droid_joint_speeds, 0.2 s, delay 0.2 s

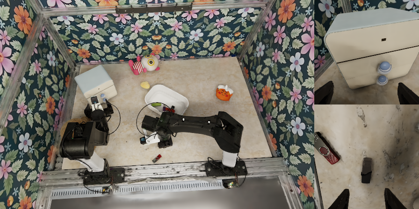R joints 65 105 76 -59 0 -33, 144 2 60, -1 1 -100, 99 14 -1, 48. L joints -1 93 14 65 -18 -1, 371 351 101, 93 29 -23, 28 -96 -8, 92. Camera -151 41 994, 49 -2 -87, -6 -100 -1

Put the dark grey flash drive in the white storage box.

[0.01, 0.00, -0.01, 0.00, 0.01, 0.00, 0.48, 0.00, 0.00, 0.00, 0.00, 0.00, 0.00, 0.00]
